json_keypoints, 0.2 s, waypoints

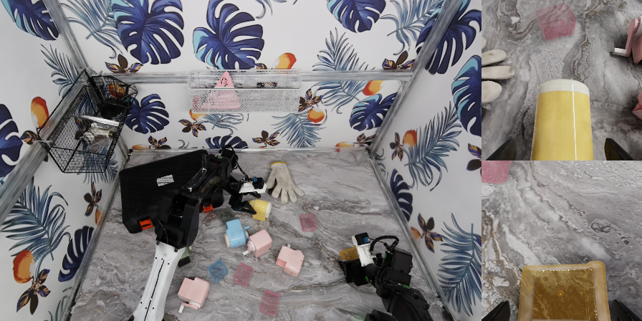R 223 -322 22, 67 14 -73, 21 -98 0, 82. L 421 -8 71, -24 -73 -64, -95 30 2, 71. Camera -96 56 872, 67 -1 -74, -2 -100 0
{"right": {"points": [142.7, -338.8, 110.0, 212.3, -272.0, 22.3, 233.2, -371.4, 22.1]}, "left": {"points": [449.9, 79.6, 148.1, 377.9, 5.6, 72.0, 464.6, -21.3, 70.2]}}

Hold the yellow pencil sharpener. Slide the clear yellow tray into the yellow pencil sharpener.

{"right": {"points": [150.7, -338.0, 106.6, 222.7, -271.7, 20.4, 243.7, -371.7, 21.6]}, "left": {"points": [449.7, 72.2, 139.3, 377.9, -2.7, 63.8, 464.8, -29.5, 62.6]}}
